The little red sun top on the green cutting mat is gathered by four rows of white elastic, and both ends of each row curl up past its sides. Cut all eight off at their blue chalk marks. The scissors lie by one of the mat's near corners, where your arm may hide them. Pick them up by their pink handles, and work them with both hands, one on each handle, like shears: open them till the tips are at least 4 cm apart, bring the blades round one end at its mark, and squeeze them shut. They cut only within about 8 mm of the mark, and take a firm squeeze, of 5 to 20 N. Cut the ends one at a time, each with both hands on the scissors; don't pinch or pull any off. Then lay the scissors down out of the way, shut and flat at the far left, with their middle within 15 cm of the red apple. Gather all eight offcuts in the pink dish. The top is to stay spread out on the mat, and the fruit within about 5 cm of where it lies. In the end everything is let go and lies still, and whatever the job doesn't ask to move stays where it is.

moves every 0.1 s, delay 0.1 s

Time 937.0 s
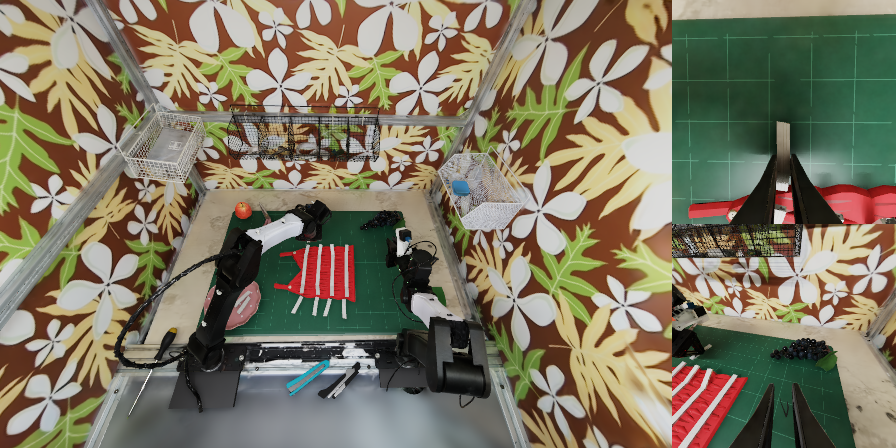C553 R549678372475521594597500526020 L470708392494592540600505503012

L472457477506501495490
L473469478506501495490
L475474479506502495490
L476476478506502495490
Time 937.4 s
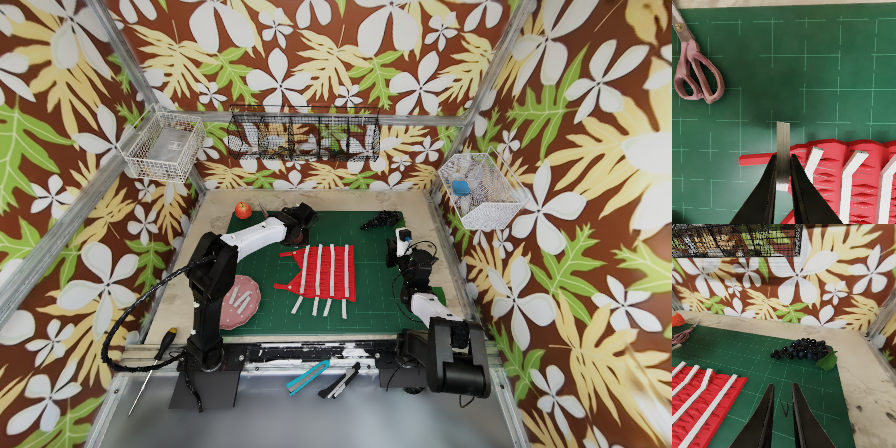C553 R549678372475521594597500526020 L459703383493592539600505504012

L477474479507502495490
L477474480507502494490
L477476480507502494490
L476479479507502494490
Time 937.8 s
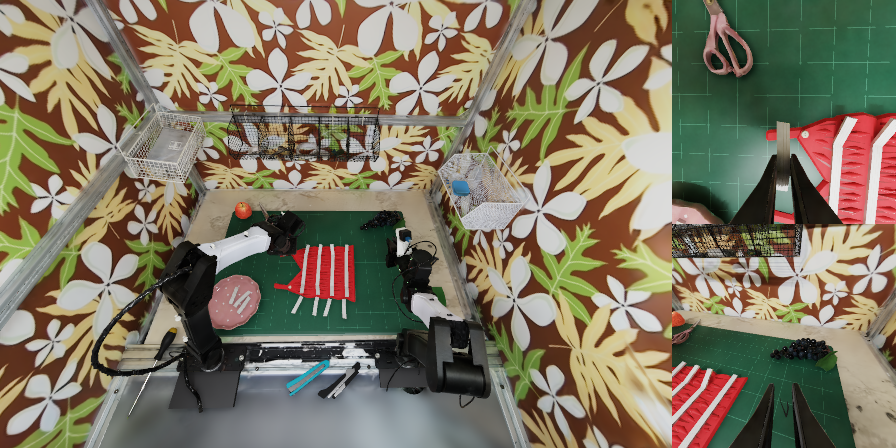C553 R549678372475521594597500526020 L449701373493592539600506504012

L476482478507502495490
L476484477506503495490
L476485478506503495490
L476486478506503495490
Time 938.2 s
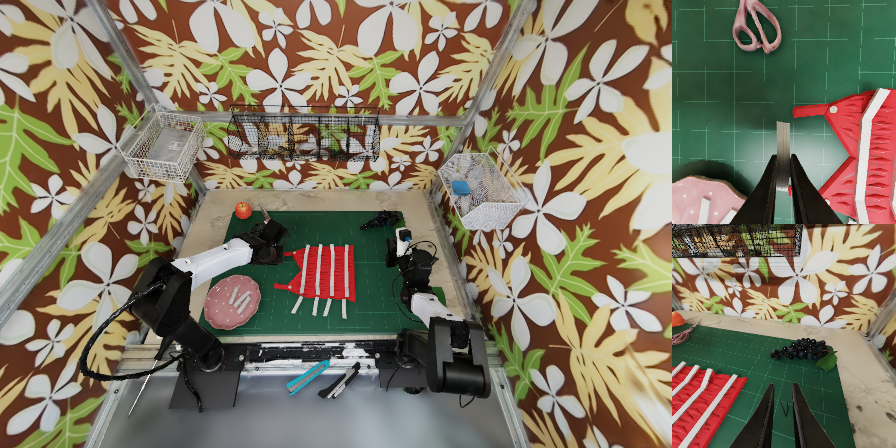C553 R549678372475521594597500526020 L437700362493591540600505505012

L477488477506503495490
L477490476506503495490
L476491476506503495490
L476492477506503496490
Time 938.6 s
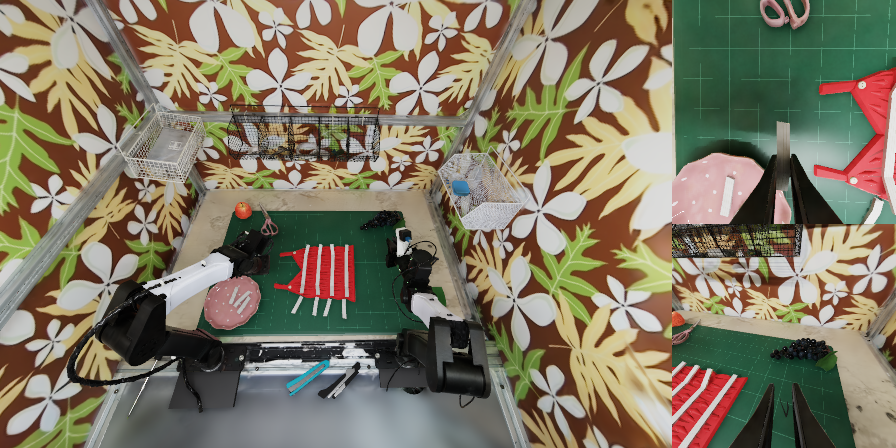C553 R549678372475521594597500526020 L428700353494591540600505505012

L477494477505504496490
L477497476505504497490
L477499475504504497490
L476502473503504497490
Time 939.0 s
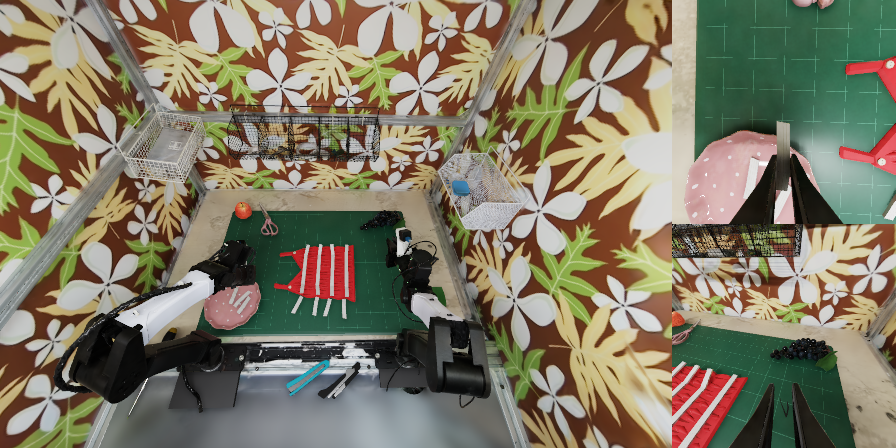C553 R549678372475521594597500526020 L419701345494590542600503506012

L477504473503505498490
L479506474503505498490
L488504481502506498490
L493505487502506498490
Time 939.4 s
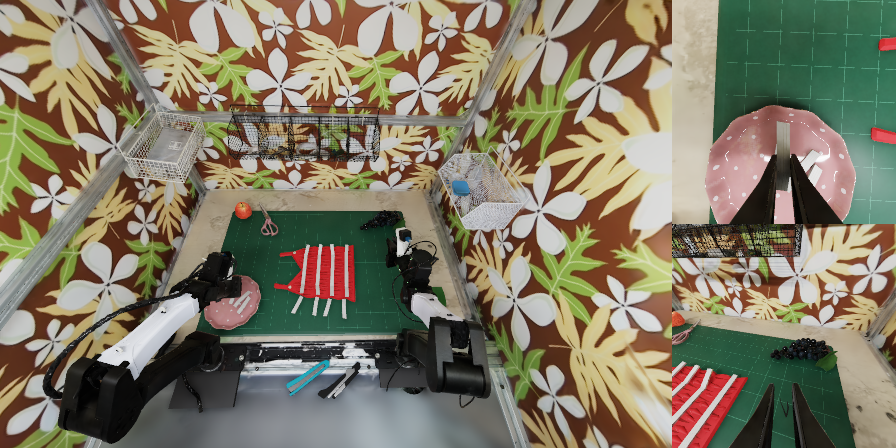C553 R549678372475521594597500526020 L409703336494590543600503508012

L496507491503506498490
L495509491503505498490
L497506495504505498490
L499502499505505498490
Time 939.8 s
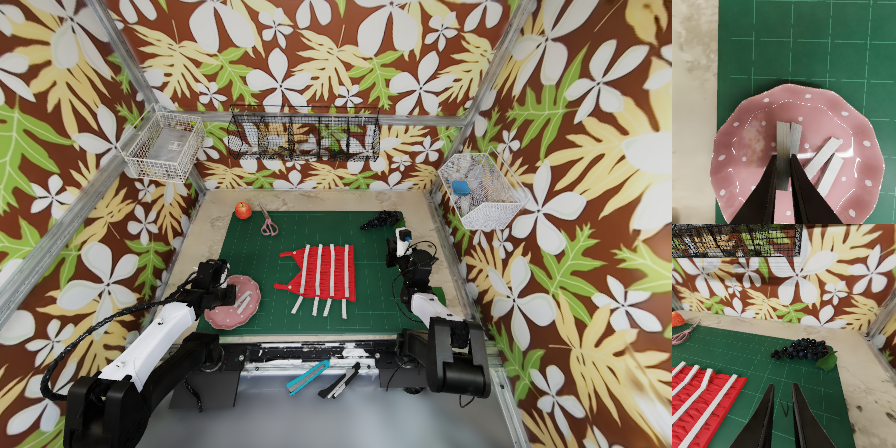C553 R549678372475521594597500526020 L405707330494591540600503507012

L501500501506505498490
L501500502507504498490
L500499503507504498490
L500499504506503498490
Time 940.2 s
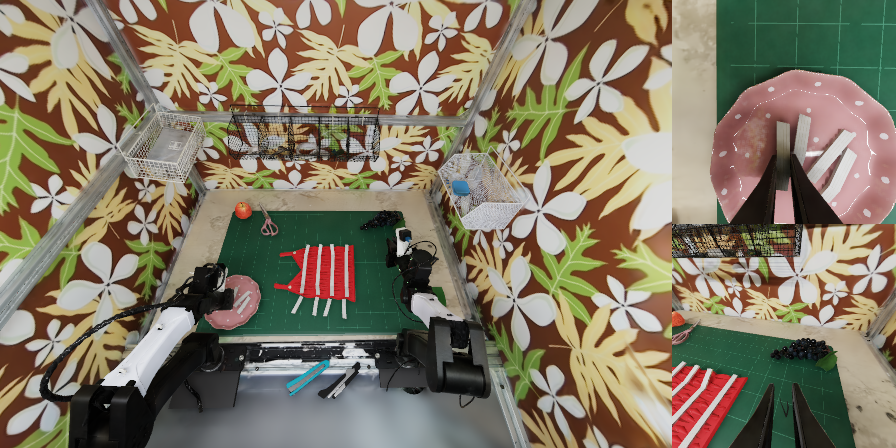C553 R549678372475521594597500526020 L403710328495592540600503506012

L500498505506503498490
L503497507507504498490
L504496508507504498490
L505494508507504498490
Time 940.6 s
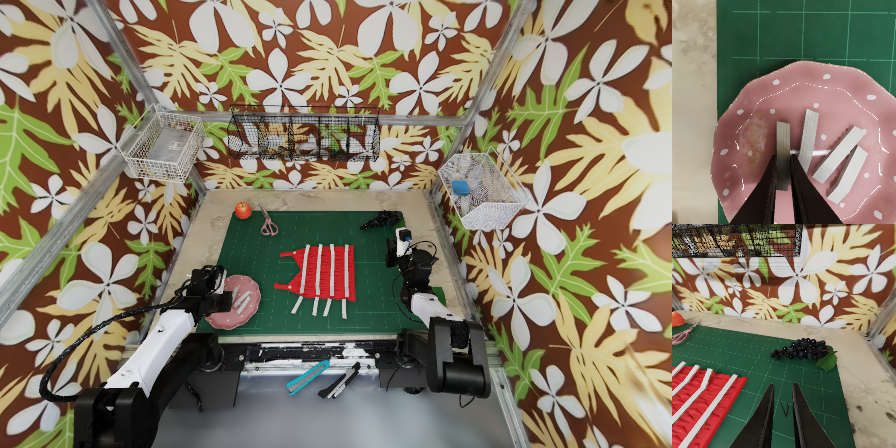C553 R549678372475521594597500526020 L402711327495592539600503505012

L504493509507503498490
L504493509507502498490
L504494509507502498490
L503495507506502498490
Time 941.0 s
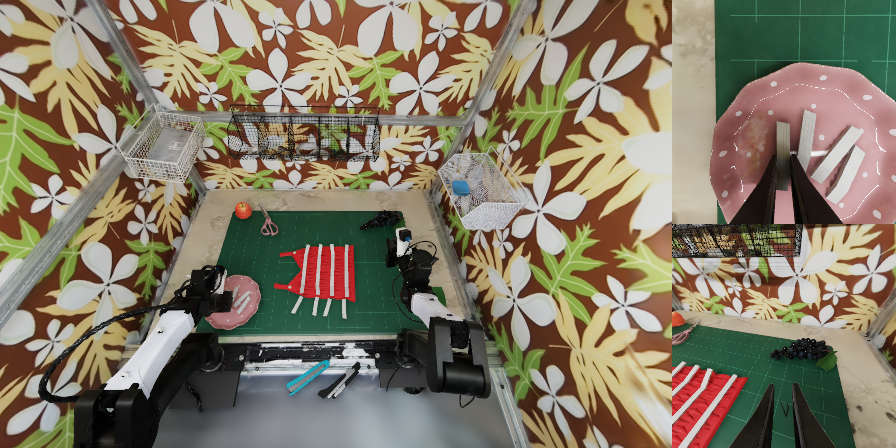C553 R549678372475521594597500526020 L403710328496591542600502504012

L502497504504502499490
L501498502
hold
hold
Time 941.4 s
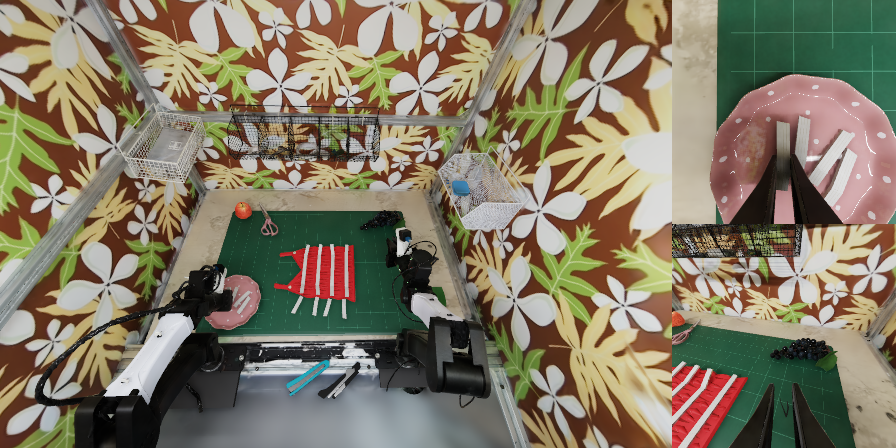C553 R549678372475521594597500526020 L403710329498589545600501503012

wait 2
L500501500499499500515
L500501500499499500515
L500500500500499500513
hold
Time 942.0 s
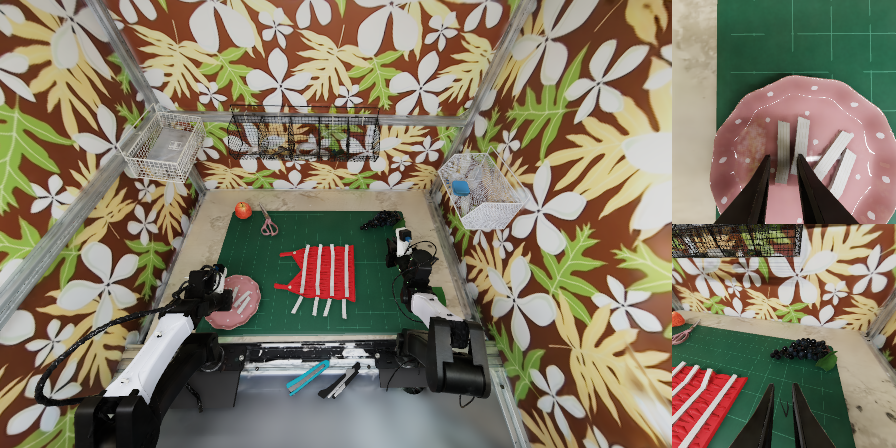C553 R549678372475521594597500526020 L403709329498589546600501502025

hold
hold
L505489499498500500500
L510477499496501500500
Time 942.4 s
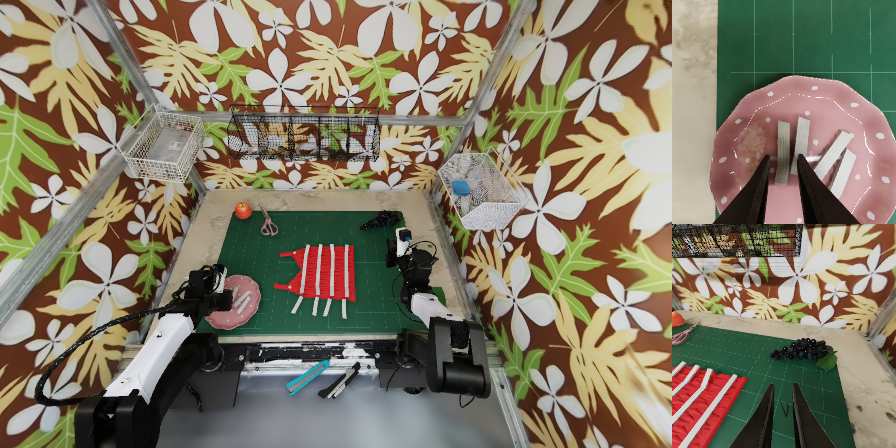C553 R549678372475521594597500526020 L404710329498589545600501503026

L522470499494501500500
L529469498494499501500
L531477492491498501500
L529485489490495502511
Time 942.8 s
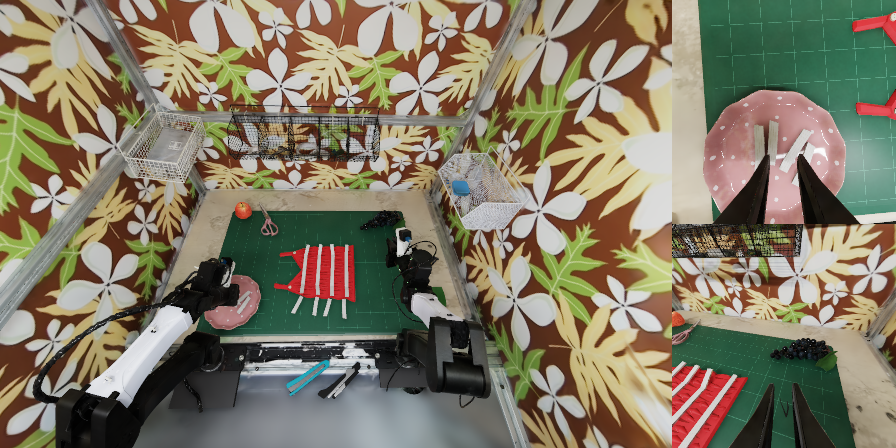C553 R549678372475521594597500526020 L414701330503590543600499495026

L528487491491493503511
L530488493492493503506
L531490494493493503500
L532490496494493503500
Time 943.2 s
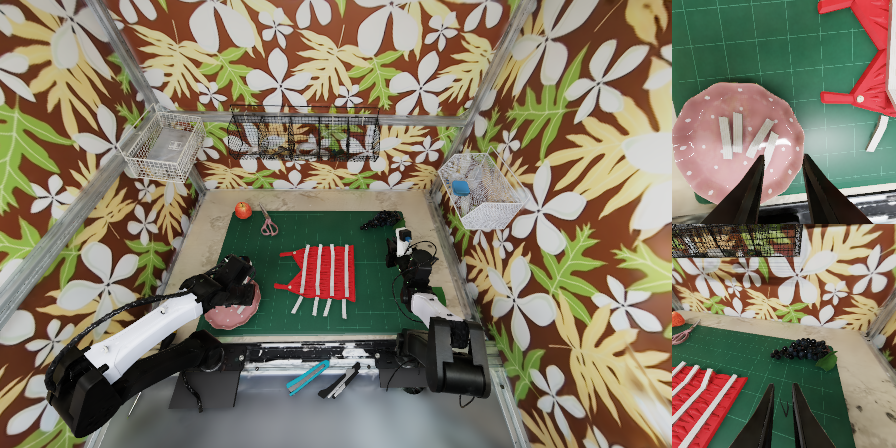C553 R549678372475521594597500526020 L429698327503595532600499493037

L533491497494494503500
L534494497494494503500
L534496497494495503500
L534497497495496503500
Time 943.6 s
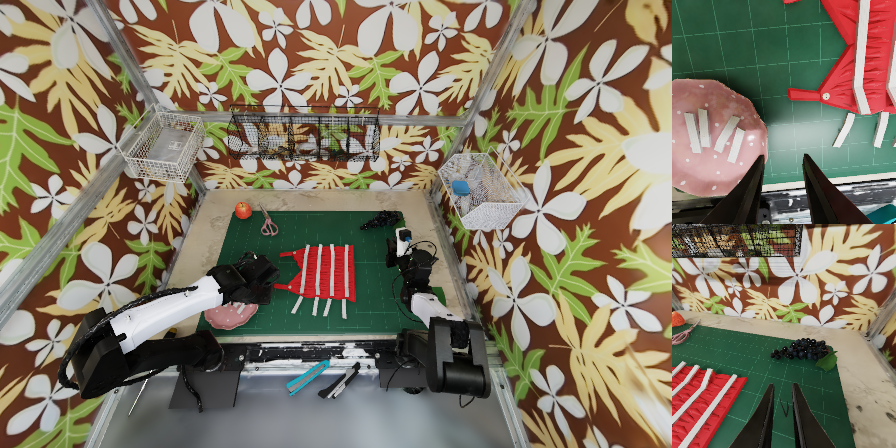C553 R549678372475521594597500526020 L441697326503597526600499493037

L535499497494496503500
L536501496494497503500
L537502495493498502500
L537505494492498502500
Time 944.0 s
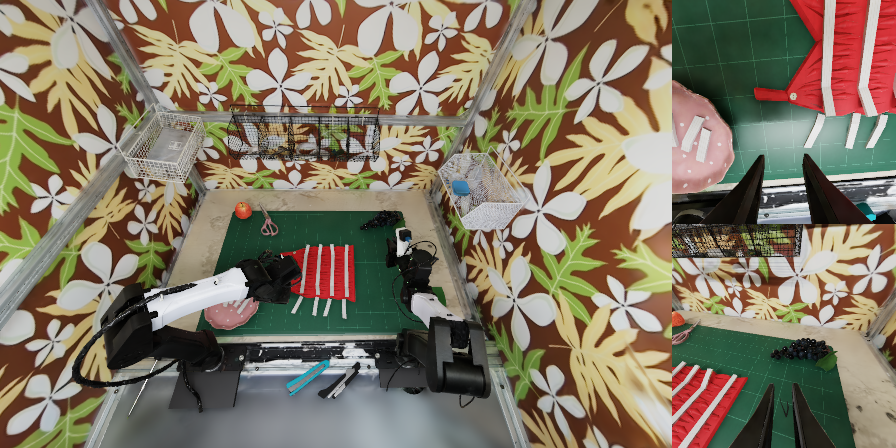C553 R549678372475521594597500526020 L454698326501598521600500494037

L538507494492499502500
L537509493492499502500
L536514492492500502500
L534517492492500502500
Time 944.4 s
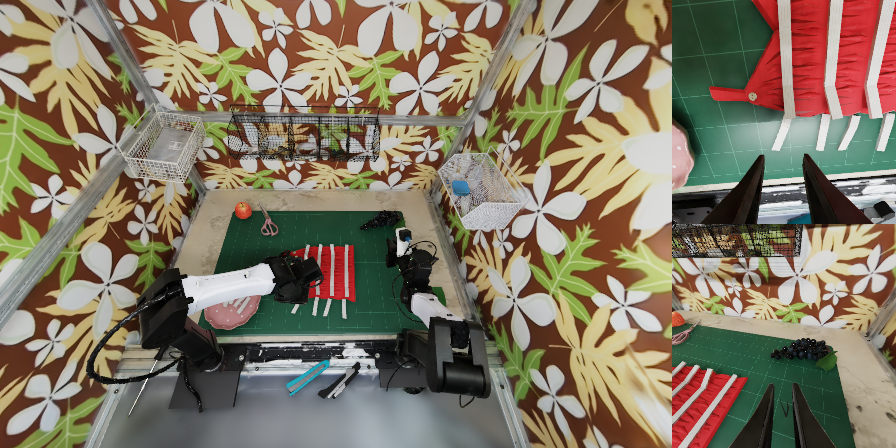C553 R549678372475521594597500526020 L470701325501599514600500493037

L531518494492500502500
L522513495494500502500
L516513496495500501500
L510514496495500501500
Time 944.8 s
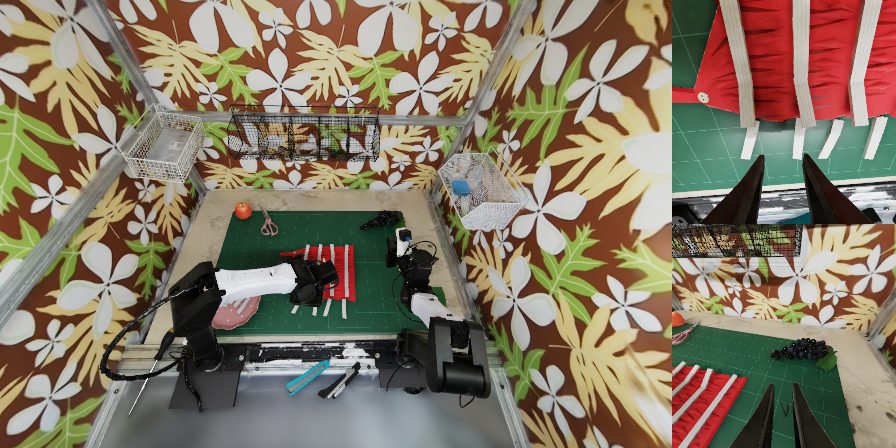C553 R549678372475521594597500526020 L478707325501600508600500493037

L508516496495500502500
L508515497496500502500
L507512497497501502500
L506509497497501501500
